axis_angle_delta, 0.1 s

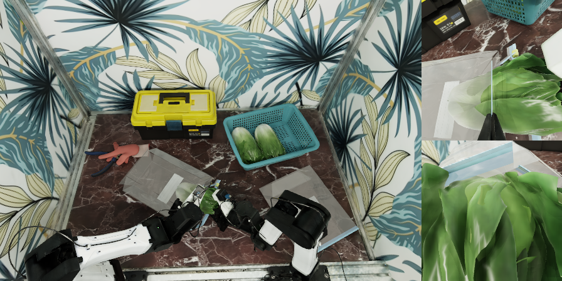R 237 -11 45, 49 79 -37, 77 -59 -25, 24. L 237 46 120, 75 -29 -59, -50 -83 -23, 1. Camera -97 2 996, 56 -2 -83, -3 -100 1

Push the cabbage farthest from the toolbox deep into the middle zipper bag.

right position: 3.1 3.2 2.1; rotation: 0.65 -0.75 -0.11 10.0; gripper: 2.4
left position: -0.6 -0.5 -0.3; rotation: -0.19 0.64 -0.74 2.3; gripper: 0.0
